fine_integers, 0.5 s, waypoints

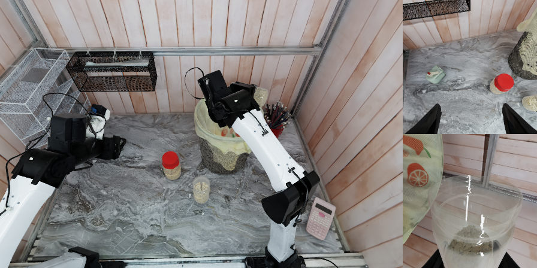R 427 -232 413, 69 -65 -30, 35 -5 93, 56. L 321 218 333, 76 -20 -62, -25 -97 1, 74. Camera -121 -57 885, 64 -1 -77, -3 -100 -1
42729,-23236,41265,16562,9242,4199,5560,32123,21815,33339,27017,-3375,13156,7439

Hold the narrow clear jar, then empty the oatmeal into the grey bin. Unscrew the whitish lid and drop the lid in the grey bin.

42747,-23553,41750,10578,15334,-2351,4330,32540,21626,33275,26717,-3667,13545,7460
